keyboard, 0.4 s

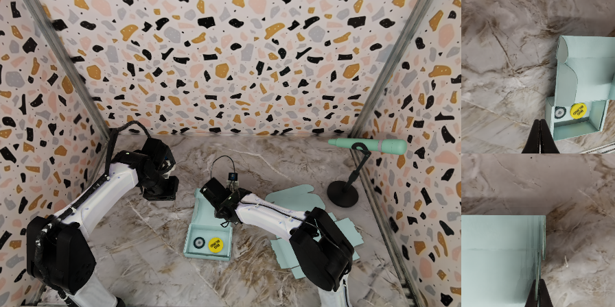R -3 792 419, 3 87 50, 100 1 -8, 1. L -200 715 417, 24 96 14, 97 -23 -7, 0. Camera 859, -1 76 65, 100 1 0

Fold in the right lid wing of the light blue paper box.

R> d1 f1 s3 x1 L> d44 f4 w33 k1 e1 j1
